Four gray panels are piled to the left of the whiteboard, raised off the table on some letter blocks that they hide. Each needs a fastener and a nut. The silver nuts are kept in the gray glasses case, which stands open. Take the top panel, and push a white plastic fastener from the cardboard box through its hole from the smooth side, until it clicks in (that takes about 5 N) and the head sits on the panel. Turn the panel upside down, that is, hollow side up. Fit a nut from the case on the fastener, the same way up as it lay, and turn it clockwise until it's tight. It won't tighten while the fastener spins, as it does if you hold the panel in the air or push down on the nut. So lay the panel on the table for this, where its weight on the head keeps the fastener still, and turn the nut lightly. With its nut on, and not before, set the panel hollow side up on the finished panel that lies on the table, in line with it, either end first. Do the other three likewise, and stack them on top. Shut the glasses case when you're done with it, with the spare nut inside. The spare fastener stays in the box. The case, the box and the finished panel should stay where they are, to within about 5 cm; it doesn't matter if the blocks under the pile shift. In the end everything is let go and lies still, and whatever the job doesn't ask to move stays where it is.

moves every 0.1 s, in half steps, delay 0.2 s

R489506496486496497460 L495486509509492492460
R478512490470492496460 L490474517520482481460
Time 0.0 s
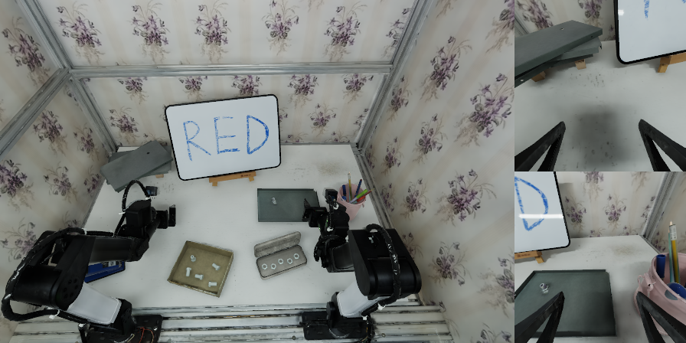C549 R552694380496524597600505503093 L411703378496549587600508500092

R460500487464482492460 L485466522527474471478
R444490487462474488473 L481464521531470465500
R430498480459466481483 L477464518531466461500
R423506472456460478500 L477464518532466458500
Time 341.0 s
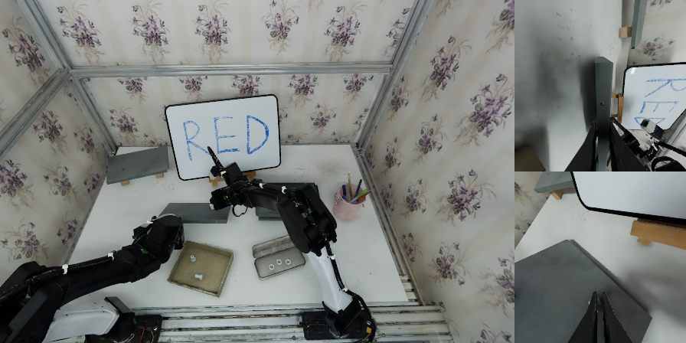C549 R455705385435570530569538562005 L431698361498554584500416554012

R535600400458492472500
R535600400458492472500
R535600400458492472500
R535600400458492472500
R535600400458492472500
R535600400460492472500
R535598400460492472500
R536600402458492472500
R535600400458492472500
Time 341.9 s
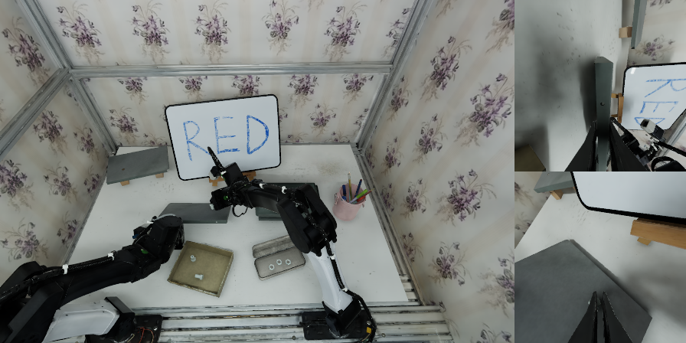C549 R455705385435570530569538562005 L431698360498554584500416554012

R535600400458492472500
R535600400458492472500
R500500500500500500500
hold
R502506495
R503512488496498495500
R504516485494498496500 L500502500498504505490
R504516485494498496500 L500502500499504507490
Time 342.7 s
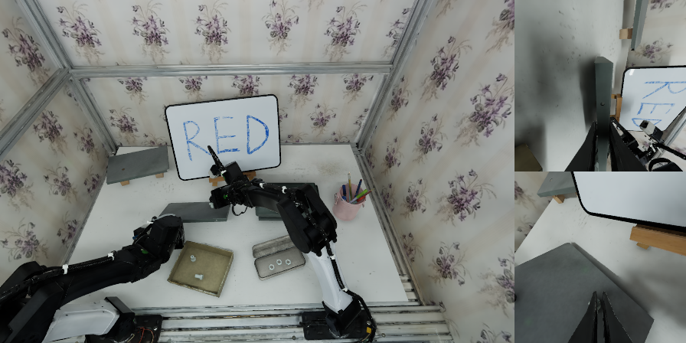C549 R454704386434568531568538562005 L431698361498554584496416554012

R504516483494498496500 L500502500499504507490
R505514481494498496500 L500502500499504507490
R505514481494500496500 L500502500498504505490
R506514478494500496500 L500502500498504505490
R505512476494500496500
R503508477
R502504475
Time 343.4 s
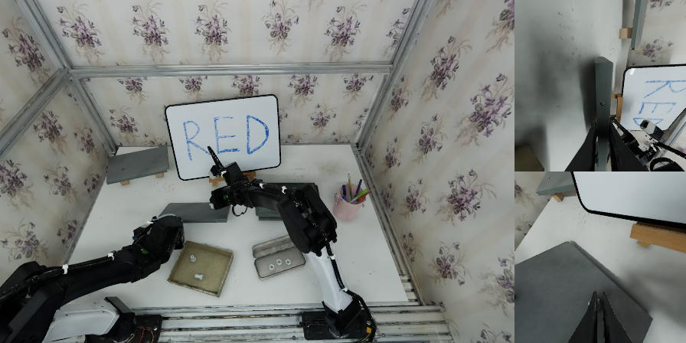C549 R455705385434569530568538562005 L431698361498554584499416554012

R502502475
R503506472
R502508469
R503510466495498498500
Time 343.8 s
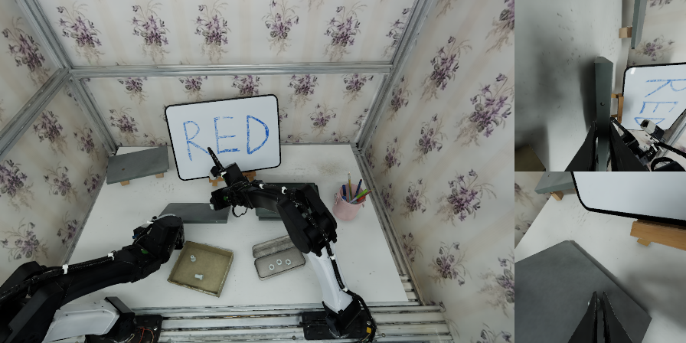C549 R455705385434569531569538562005 L431698360498554584500416554012

R504512463494498496500
R504512463492498497500
R504512463491498495500
R502512464489498496500
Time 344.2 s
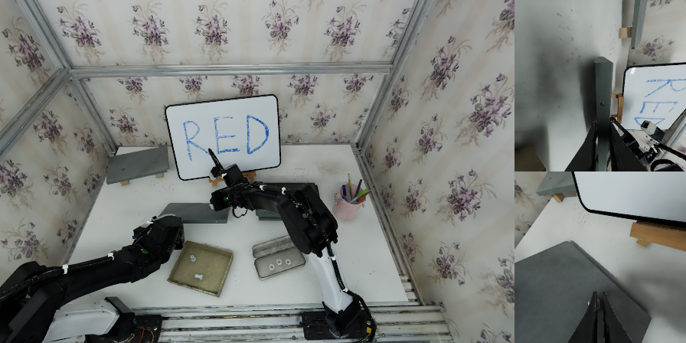C549 R455705385434568533569537563005 L431698361498554584500416554012

R503512466489498496500
R503514466489498496500
R503514466489498496500
R501514467489496496500
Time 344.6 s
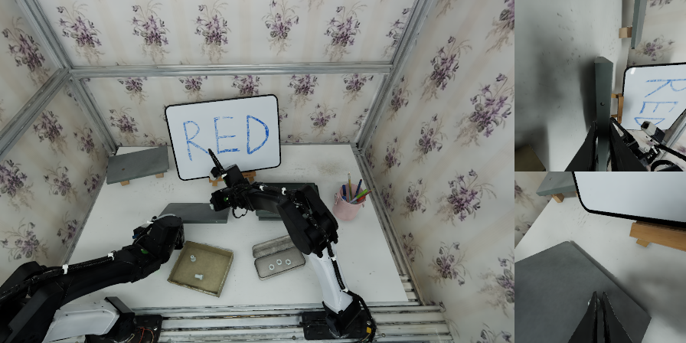C549 R455705385434568533569536563005 L431698361498554584500416554012

R500510474490496498500
R498510481492496497500
R498508486496498500500
R498502494
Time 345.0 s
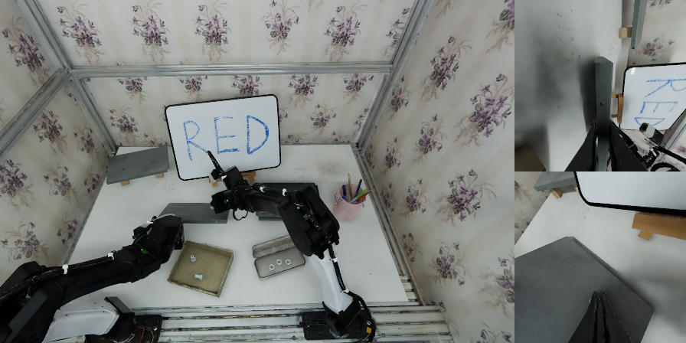C549 R456706382435570531570537562005 L431698361498554584500416554012

R498502494
R498502494
R498502494
R499504492496496502500 L501498497
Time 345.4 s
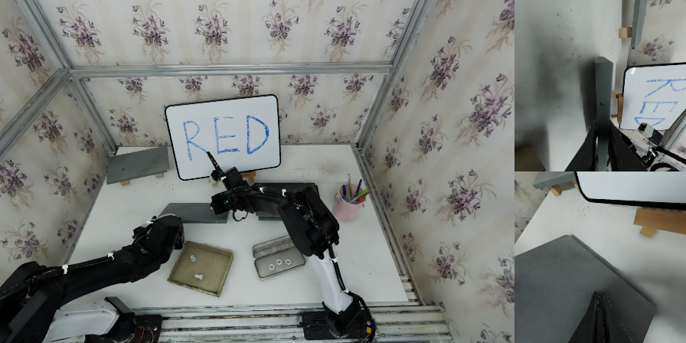C549 R456706381436570531570537561005 L431698361498554584500416554012

R499504492496496502500 L500498496
R499504492494496502500 L500498496
R498504490494494502500 L500498496
R504488494494494502500 L500498496
R508470499494494501500 L500498496
R528450490500490500522 L500498496
R546430485507486497522
R541436489510486498511
R545428504522488499500
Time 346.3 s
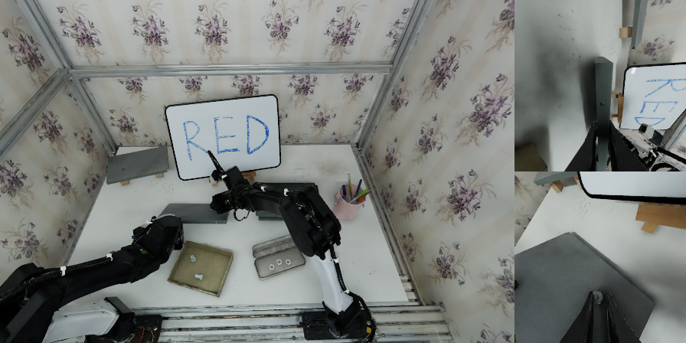C549 R457705378435572525568539562020 L431698360498555584500416555012

R549430514529488501500
R557432517532490499500
R543436529531496502500
R535440535532496504500
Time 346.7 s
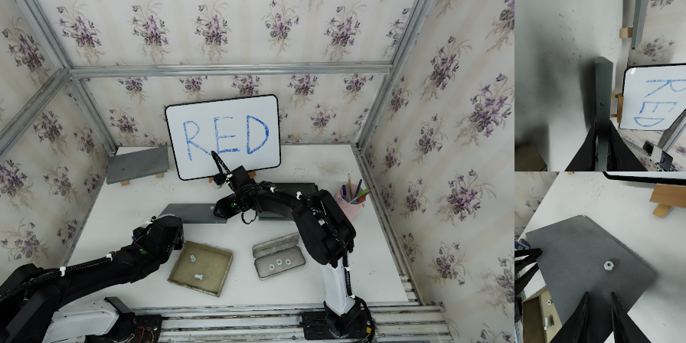C549 R462701370435574518563539568026 L431698360498555584499416555012

R529444538530498504500
R531444537529498503500
R528440540530500504500
R523440543530500504500
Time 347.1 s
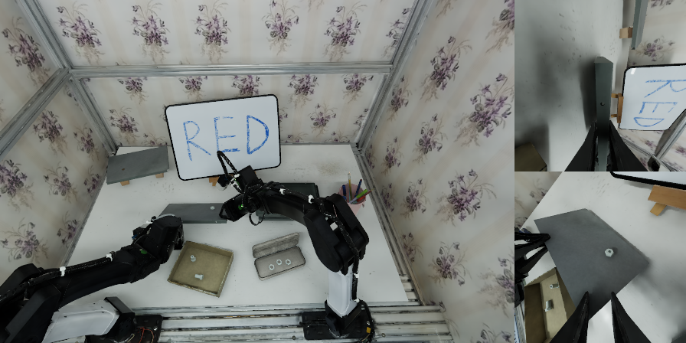C549 R469697366435575517559534573026 L431698360498555584499416555012

R523446543528502505500
R522450545527502506500
R523450544527504506500
R522448545527504506500
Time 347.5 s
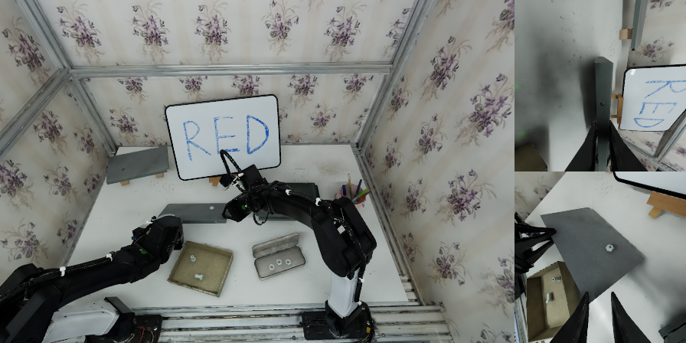C549 R471694365435574517556531576026 L431698360497555584499416555012

R515450546527504506500
R512452547525506507500
R509458551524506505500
R509460551522508506500
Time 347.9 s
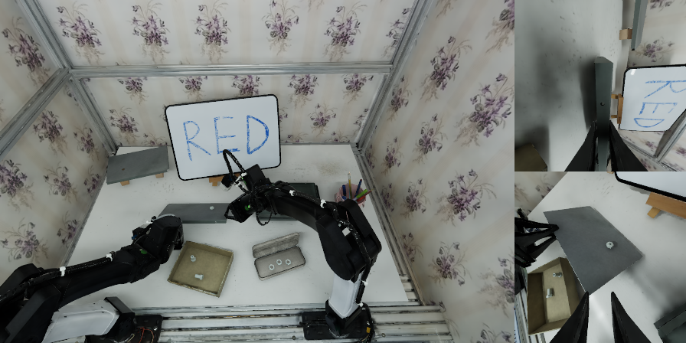C549 R473693364435574517555530578026 L431698360497555584499416555012

R509458551522508506500
R508458553523508508500
R504458550523508508500
R498462542520506507500
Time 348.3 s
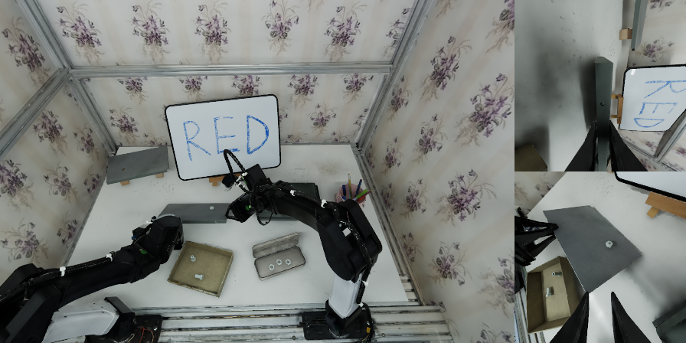C549 R474693364435574518555529578026 L431698360497555584499416555012

R493470529515504504500
R493480518510502502500
R496488511505502502500
R499496503
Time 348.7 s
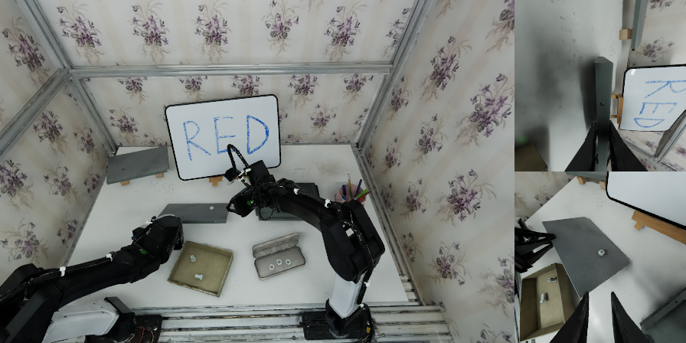C549 R474689369434571525556525579026 L431698360497555584499416555012

hold
hold
hold
R530506498494490492500
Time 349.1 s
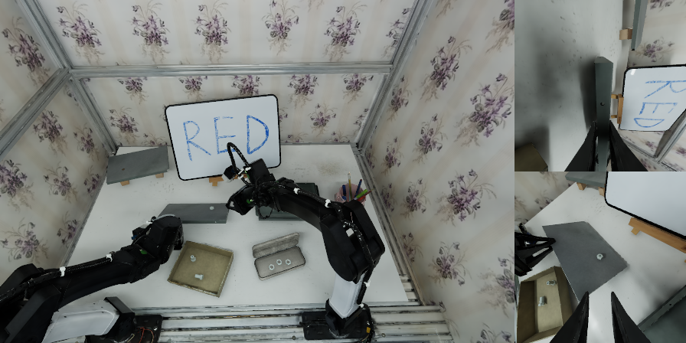C549 R474688370434570527557523579026 L431698360497555584499416555012

R560510498488482481500
R561512496486482482500
R570516492484476478500
R575530481481470476500
R572532480479470476500
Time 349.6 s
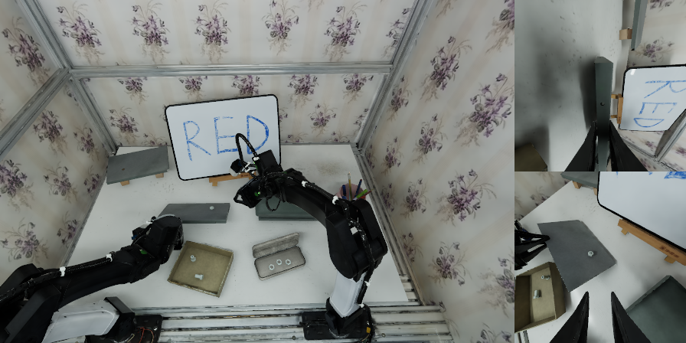C549 R482684375437573526556519581026 L431698360497555584499416555012

R578534488482470477500
R580536489482468477500
R577534493482466479500
R577528497487466480500
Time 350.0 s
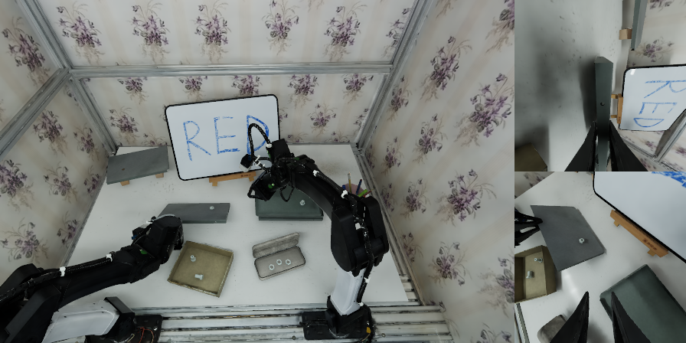C549 R494682378442579521549514586026 L431698360497554584499416554012

R573526497488466481500
R567526495487466484500
R546530487486474487500
R538534486487476490500
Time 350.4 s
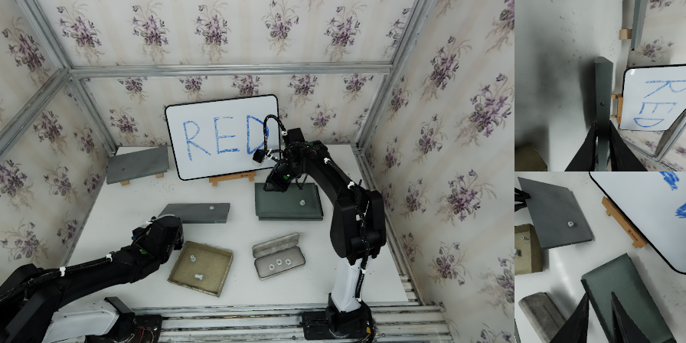C549 R505680383447583517541507591026 L431698360497554584499416554012

R530534485485480491500
R528532494488482492500
R527530497489486494500
R525534493487488495500
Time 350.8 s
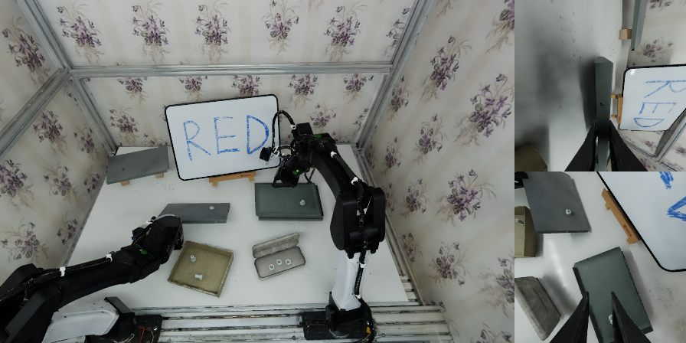C549 R512679386449585515531502595026 L431698360497554584499416554012

R519534489485490496500
R516534491485490496500
R515536489485492496500
R516536491485492496500
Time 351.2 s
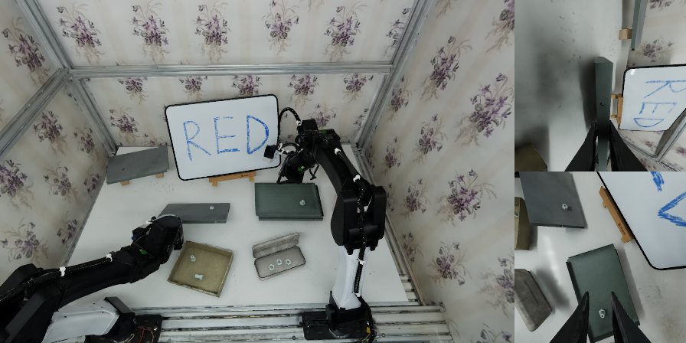C549 R516678389450585516526497597026 L431698360497554584499416554012

R515536489485494496500
R510536487483496496500
R506538482481496497500
R503538481480498498500
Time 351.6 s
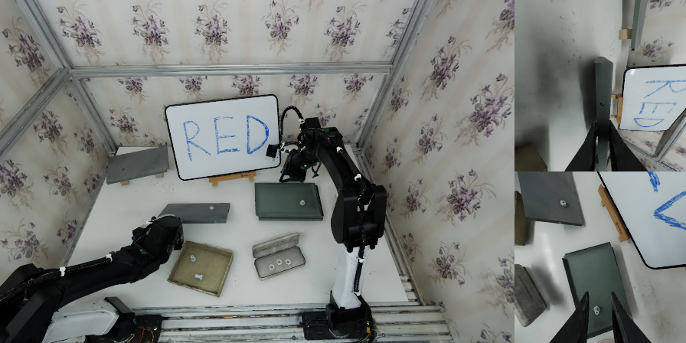C549 R518677391450585517523494597026 L431698360497554584499416554012

R501538482480498498500
R501538482480498498500
R501538482480498498500
R501534482482500499500
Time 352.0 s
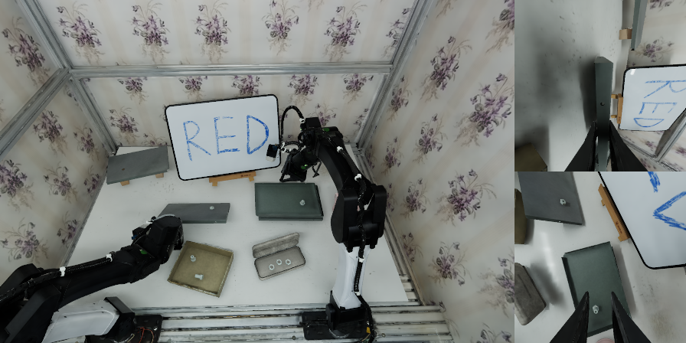C549 R518677391451585516522494597026 L431698360497554584499416554012

R501520487489500500500
R501506491
R499502494
R499502494
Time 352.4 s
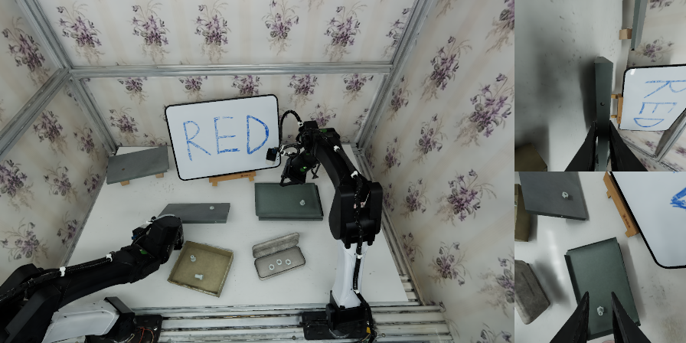C549 R519682389452587510522501598026 L431698360497554584499416554012

R498502494
R498502496
hold
R498496501
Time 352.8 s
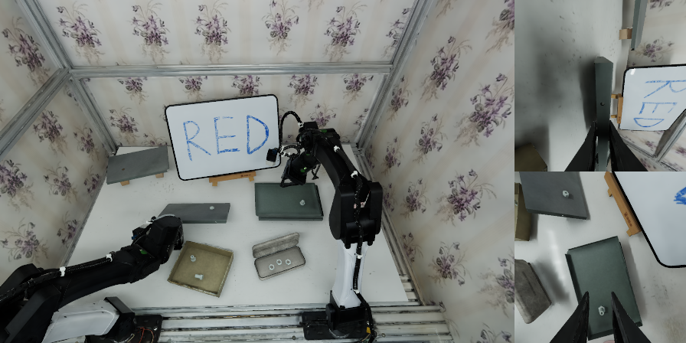C549 R519682389452587509522502598026 L431698360498555584499416554012

R498496501
R498496501
R498496501
R499494503
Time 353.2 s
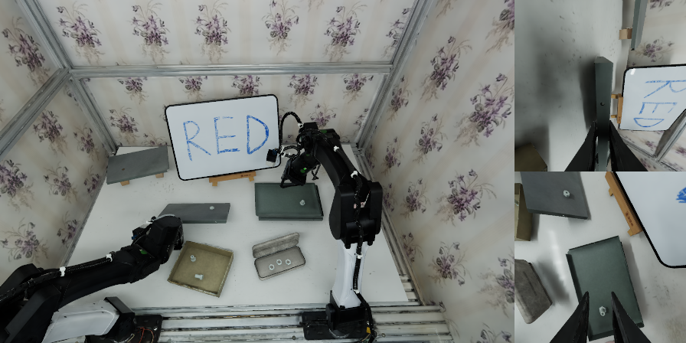C549 R519683389452587509522503598026 L431698360498555584499416555012

R499494503
R499494503
R499494503
R499494503
R501494502
R500494500
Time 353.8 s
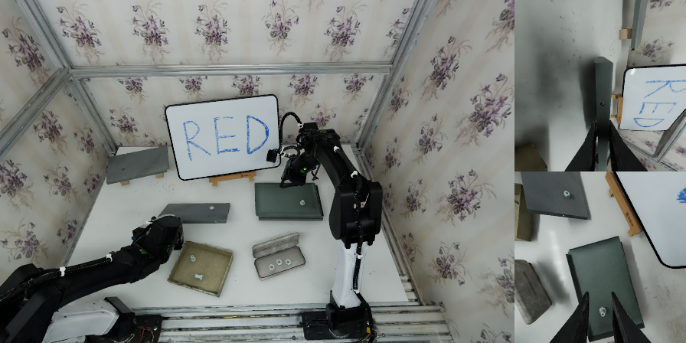C549 R519683389451587509522503598026 L431698360498555584499416555012

R500494500 L494474481492500512490
R500496500 L488448462485500522490
R500496500 L505410461493506529490
R500496500 L518388471503510533490
L530394474504514540490
L534402472504516546490
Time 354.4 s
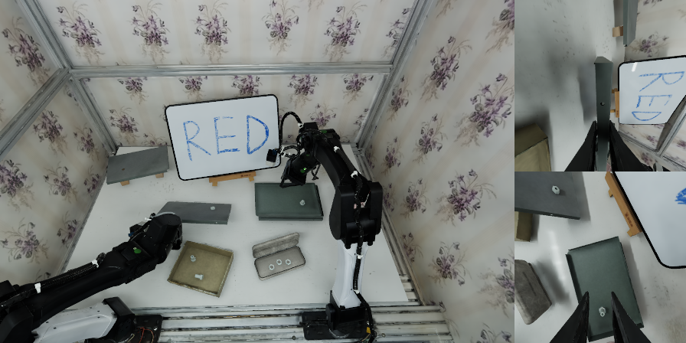C549 R519682389451587509522502598026 L434688357499555584505416555012

L535402470506518550490
L534400468509520551490
L532400469509520551490
L534402468511520550490
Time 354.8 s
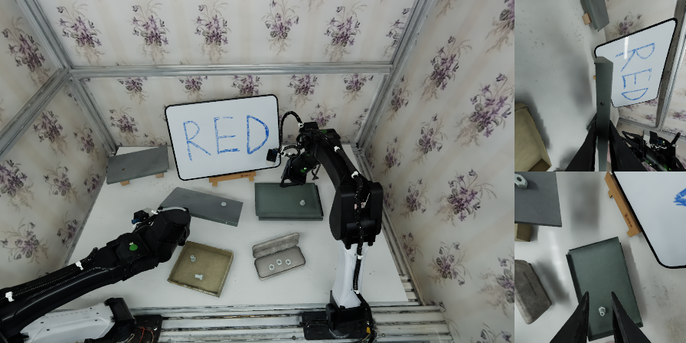C549 R519682389451587509522502598026 L445670353505549587525415547012

L539404468513520545490
L542406467515520539490
L519440479514530574490
L497472493517540610490
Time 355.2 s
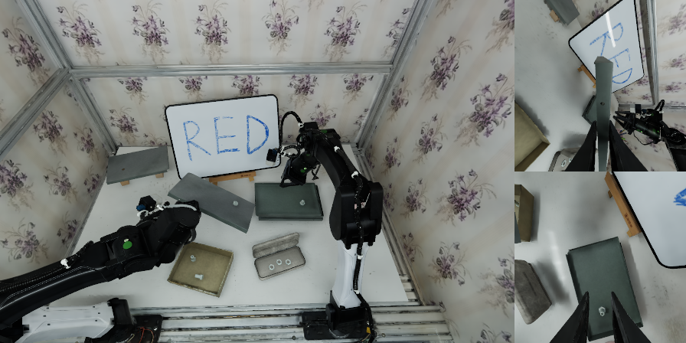C549 R519682389451587509522502598026 L457652347513544589544417534012

L478500501519548642490
L476506504522554658490
L478502505524560664490
L481500506525562665490
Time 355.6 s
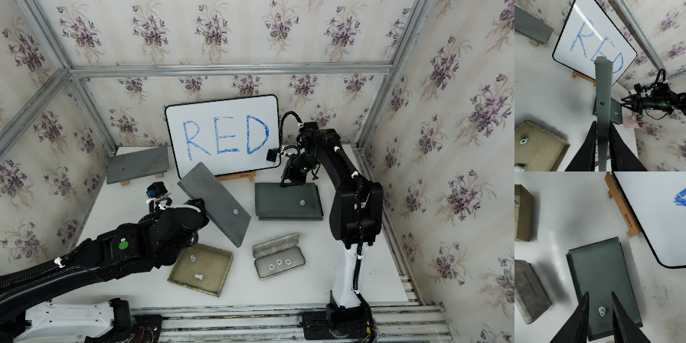C549 R519682389451587509522502598026 L461646344516542589581443512012

L483500505525562665490
L483500505525562665490
L481500506526562667490
L481500506524564668490
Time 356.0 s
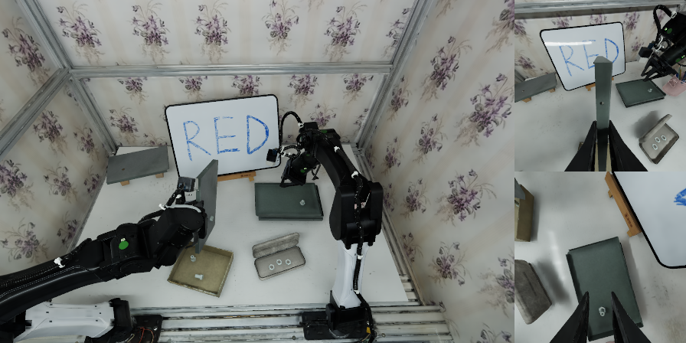C549 R519682389451587509522502598026 L461647344516542589597512477012

L483500505524564668490
L483500505524564668490
L510498518533540617490
L537498530541518565490
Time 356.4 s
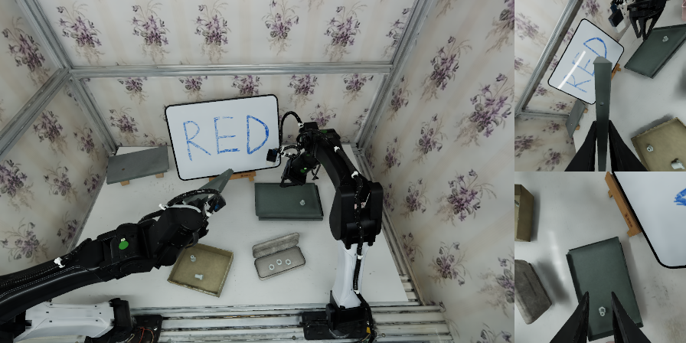C549 R519682389451587509522502598026 L461647344516543589551574456012

L557508537545504524490
L569514534546498502490
L565522524543496494490
L558522519543496493490
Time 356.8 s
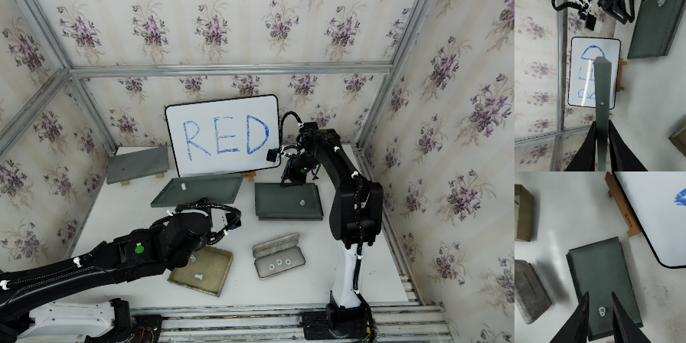C549 R519682389451587509522502598026 L466651347516533593516592465012

L540512513535494491490
L533520506534494492490
L532526497534496492490
L522522495526496495490
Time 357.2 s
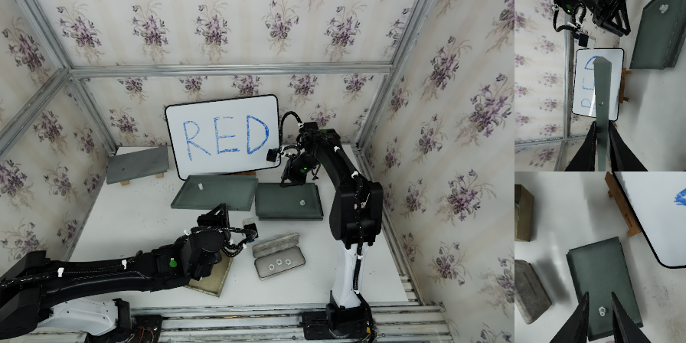C549 R519682389451587509522502598026 L476660349519518597514597480012

L519534489522500501490
L514530487522500499490
L513536486519502503490
L512542486513502510490
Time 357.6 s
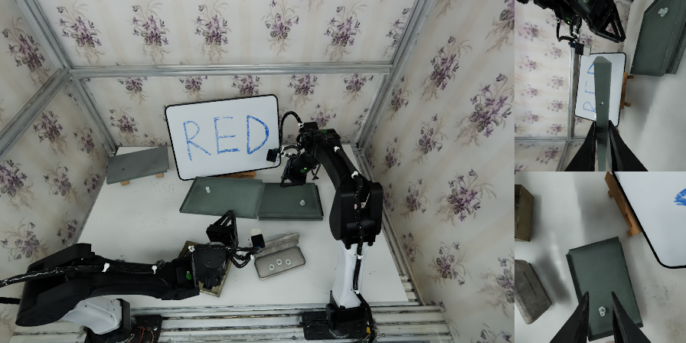C549 R519682389451587509522502598026 L480667348520506598513599491012

L507534491509502511490
L503526492507500512490
L503530492506500513490
L501532493504500515490
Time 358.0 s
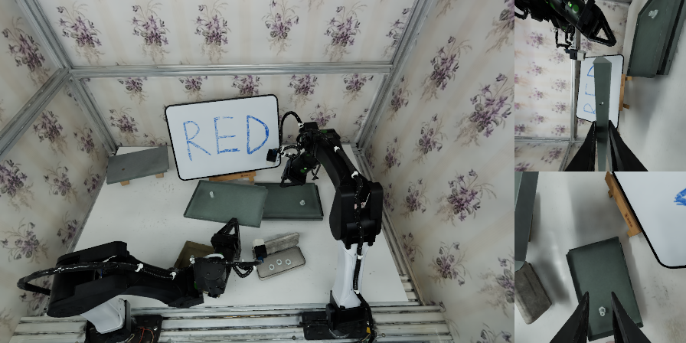C549 R519682389451587509522502598026 L482674346522502598510599496012

L502534495502502514490
L502532495502502514490
L502530495500502515490
L504532494500502515490
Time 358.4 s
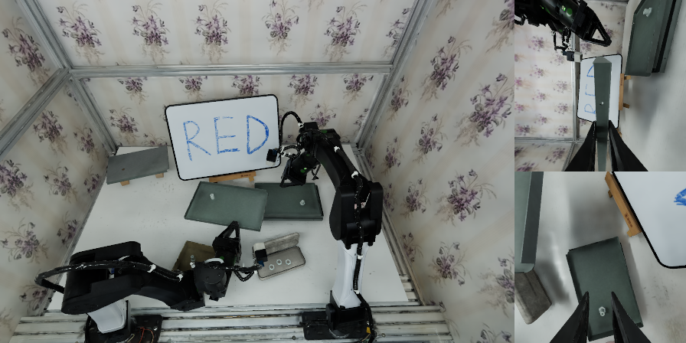C549 R519682389451587509522502598026 L483677345522500598506600499012

L504532494500502515490
L503530497499502513490
L501526497498502512490
L501520497499502509490
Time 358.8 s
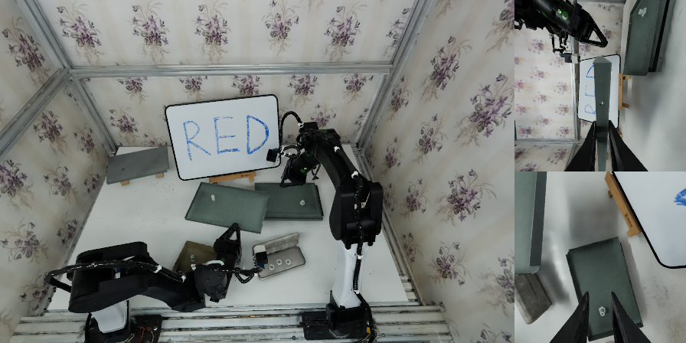C549 R519682389451587509522502598026 L483679345523500597503600499012

L501518497499500509490
L501520497498502512490
L501520497498502512490
L501518497498502510490
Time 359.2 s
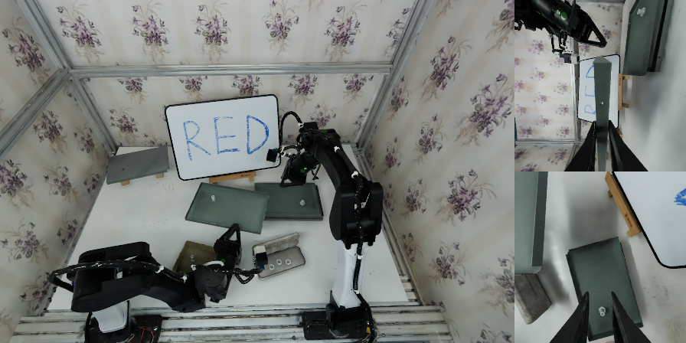C549 R519682389451587509522502598026 L483679345523500597502600500012

L501514497499500507490
L502510499
L502506499
hold
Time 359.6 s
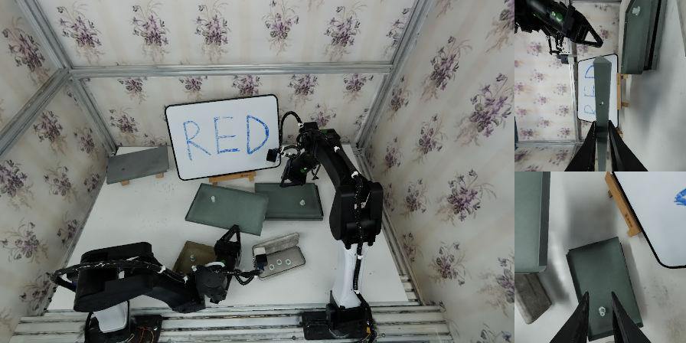C549 R519682389451587509522502598026 L483681345523501597500600499012

hold
hold
hold
R472490497499500498500
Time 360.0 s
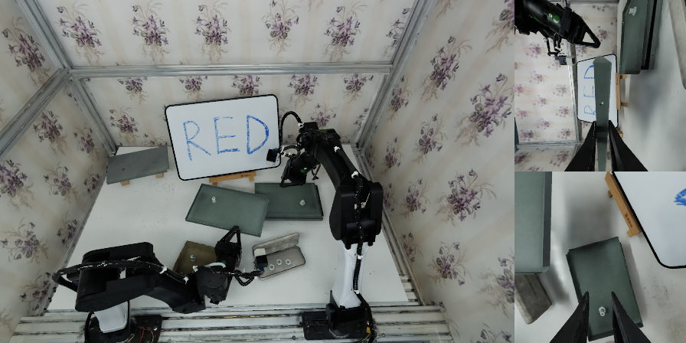C549 R519682389451587509522502598026 L483682344523501597498600499012

R444480491498500496500
R434474489
R423468487499502494500
R427470488498506494500
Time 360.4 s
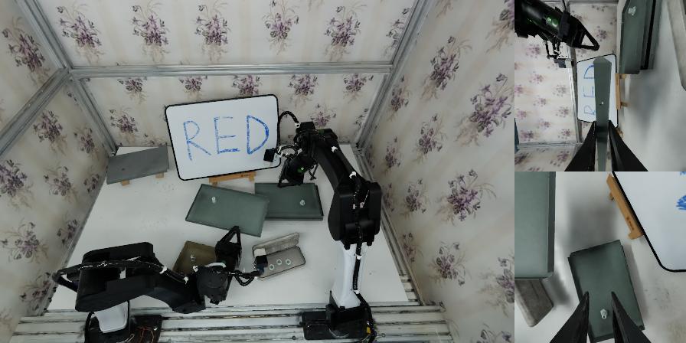C549 R514681388451587509521502598026 L483682344523502597498600499012

R439474489497508493500
R436478488497508493500
R435484485495508493500
R437490486495508493500
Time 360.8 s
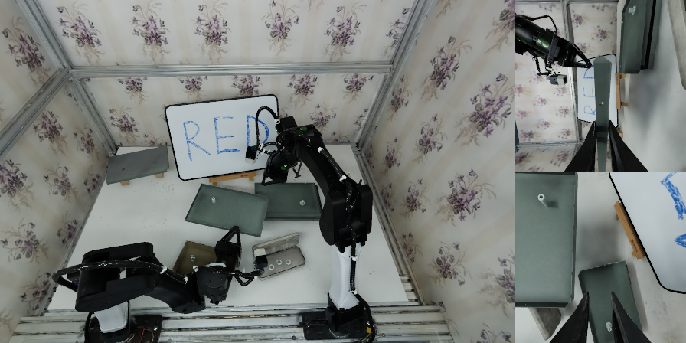C549 R501674385451587510519500598026 L483682344523502597498600499012

R438498487496508495500
R444502491496508495500
R450504495497508497500
R457502501498508496500
